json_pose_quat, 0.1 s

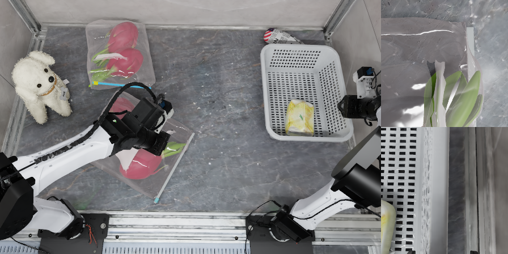R 366 -534 100, 49 2 -87, 0 -100 -3, 43. L 241 50 87, 21 -37 -91, -48 -84 23, 2. Camera -49 -31 909, 38 0 -92, 1 -100 1
{"right": {"position": [0.366, -0.534, 0.100], "rotation": [0.013, -0.967, 0.005, -0.254], "gripper": 0.043}, "left": {"position": [0.241, 0.050, 0.087], "rotation": [0.157, 0.949, -0.230, 0.147], "gripper": 0.002}}

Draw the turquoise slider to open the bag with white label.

{"right": {"position": [0.344, -0.531, 0.140], "rotation": [0.007, -0.965, 0.002, -0.261], "gripper": 0.044}, "left": {"position": [0.245, 0.047, 0.087], "rotation": [0.164, 0.951, -0.217, 0.146], "gripper": 0.000}}
